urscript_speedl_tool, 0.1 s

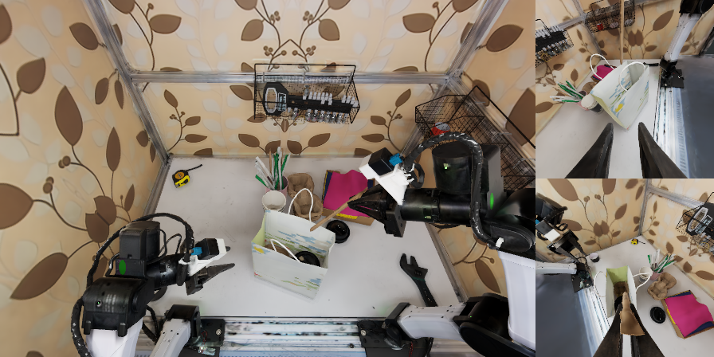R 173 420 281, -74 53 40, 49 2 87, 6. L -94 549 219, 83 43 36, 31 19 -93, 30. Camera 893, 0 77 63, 100 0 0

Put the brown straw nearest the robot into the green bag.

speedl(in_tool([0.000, 0.003, -0.005, -0.01, 0.01, 0.04]), a=5) # right
rq_move(245) # right
speedl(in_tool([0.000, 0.000, 0.000, 0.00, 0.00, 0.00]), a=5) # left
rq_move(172) # left
